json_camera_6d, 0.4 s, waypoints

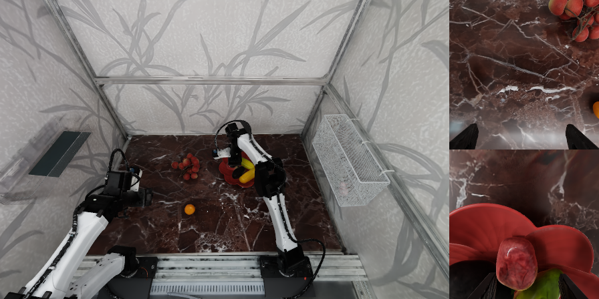R 41 62 1022, -13 51 85, -4 -86 51, 61. L -347 188 783, -1 11 99, 100 1 1, 84. Camera 888, 1 -65 -76
{"right": {"position": [0.041, 0.062, 1.022], "rotation": [-0.990, -0.036, -0.133, -0.038, -0.857, 0.515], "gripper": 0.061}, "left": {"position": [-0.347, 0.188, 0.783], "rotation": [0.009, -0.994, 0.109, 1.000, 0.009, 0.008], "gripper": 0.084}}

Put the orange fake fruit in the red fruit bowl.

{"right": {"position": [0.017, 0.064, 0.960], "rotation": [-0.990, -0.046, -0.131, -0.031, -0.845, 0.534], "gripper": 0.064}, "left": {"position": [-0.347, 0.188, 0.783], "rotation": [0.008, -0.994, 0.108, 1.000, 0.009, 0.008], "gripper": 0.085}}
